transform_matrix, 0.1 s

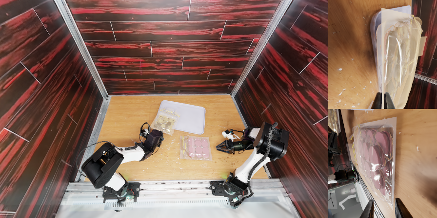R 217 -291 49, 9 88 -47, -6 -47 -88, 24. L 320 80 81, 79 -32 -52, 47 -20 86, 2. Camera -120 70 885, 62 -1 -78, -2 -100 0
right matrix: 0.994 -0.059 0.093 0.217 -0.110 -0.467 0.877 -0.291 -0.008 -0.882 -0.471 0.049; gripper: 0.024
left matrix: 0.380 0.474 0.795 0.320 0.925 -0.203 -0.321 0.080 0.010 0.857 -0.515 0.081; gripper: 0.002

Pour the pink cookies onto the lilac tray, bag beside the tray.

right matrix: 0.994 -0.057 0.093 0.217 -0.109 -0.467 0.877 -0.291 -0.007 -0.882 -0.471 0.049
left matrix: 0.365 0.570 0.736 0.327 0.931 -0.217 -0.293 0.080 -0.007 0.792 -0.610 0.082; gripper: 0.000
